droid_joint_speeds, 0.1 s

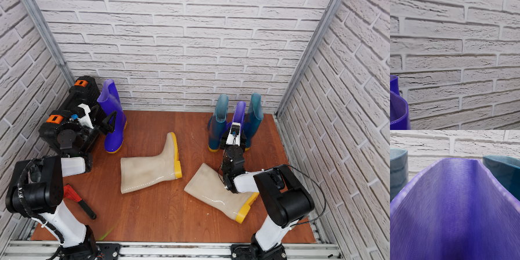R joints 22 98 34 68 37 -8, 436 -240 210, 96 -26 6, -26 -96 9, 51. L joints 12 101 44 74 34 -13, 469 307 277, 89 -38 25, -41 -91 5, 89. Camera -111 -42 868, 64 -3 -77, 0 -100 4

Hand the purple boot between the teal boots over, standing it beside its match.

[0.37, -0.40, 0.20, -0.64, 0.54, -0.23, 0.89, -0.05, 0.19, 0.58, 0.05, 0.56, -0.40, 0.04]
